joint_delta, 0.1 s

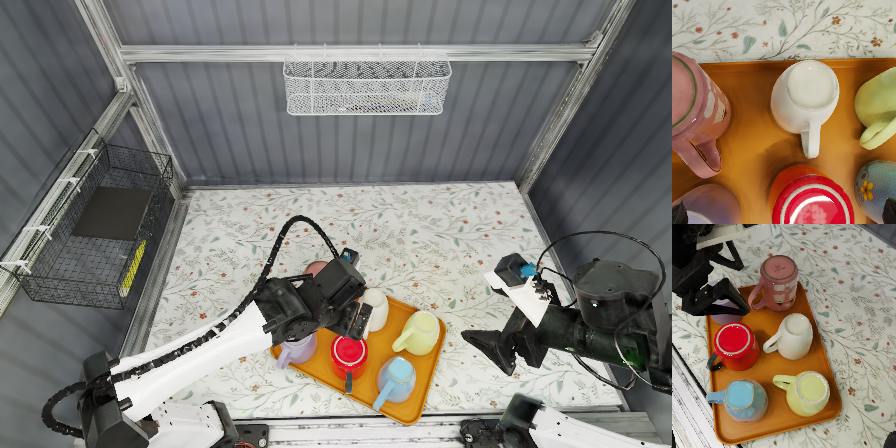R joints 47 46 86 -77 0 -2, 121 -173 363, 52 59 -62, 76 -65 1, 97. L joints -58 76 69 -51 -13 -25, 213 46 204, 47 -32 -82, -49 -87 6, 97. Camera -118 60 882, 63 -1 -78, -2 -100 -1

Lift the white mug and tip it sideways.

L507559518531523529500
